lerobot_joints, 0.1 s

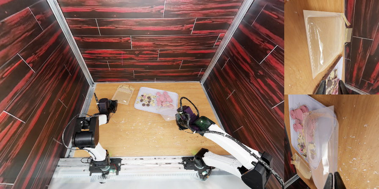R joints 35 59 48 -44 14 111, 241 -177 158, 57 13 -81, -80 -14 -59, 1. L joints 2 95 39 29 16 -82, 437 273 91, 85 -25 -47, 45 -12 88, 15. Camera -120 70 885, 62 -1 -78, -2 -100 0
{"right_j1.pos": 35.2, "right_j2.pos": 59.4, "right_j3.pos": 48.2, "right_j4.pos": -44.4, "right_j5.pos": 14.2, "right_j6.pos": 111.3, "right_grip.pos": 2, "left_j1.pos": 2.1, "left_j2.pos": 95.4, "left_j3.pos": 38.7, "left_j4.pos": 28.5, "left_j5.pos": 16.1, "left_j6.pos": -82.1, "left_grip.pos": 17}

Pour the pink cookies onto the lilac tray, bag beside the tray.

{"right_j1.pos": 33.0, "right_j2.pos": 66.5, "right_j3.pos": 58.7, "right_j4.pos": -57.6, "right_j5.pos": 11.6, "right_j6.pos": 111.1, "right_grip.pos": 0, "left_j1.pos": 2.1, "left_j2.pos": 95.4, "left_j3.pos": 38.7, "left_j4.pos": 28.5, "left_j5.pos": 16.1, "left_j6.pos": -82.1, "left_grip.pos": 18}
